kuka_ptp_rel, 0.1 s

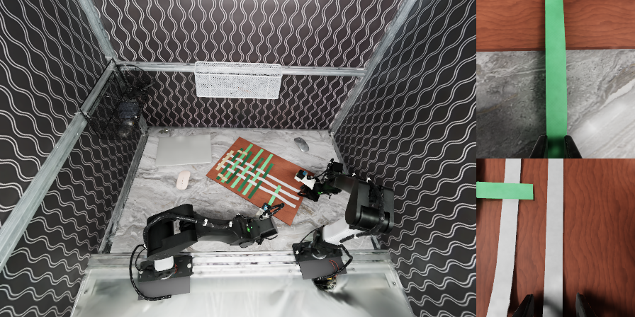R joints -23 86 38 -31 -33 -71, 265 -317 27, 35 44 -83, 78 -62 0, 34. L joints -82 102 55 -17 -22 -36, 117 -68 31, 42 -35 -84, -64 -77 -1, 14. Camera -142 83 885, 59 -11 -80, -12 -99 4

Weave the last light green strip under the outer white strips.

R: PTP_REL {A1 -0.08, A2 -0.02, A3 -0.04, A4 -0.07, A5 -0.03, A6 -0.13}
R: GRIP(34.0)
L: GRIP(7.4)
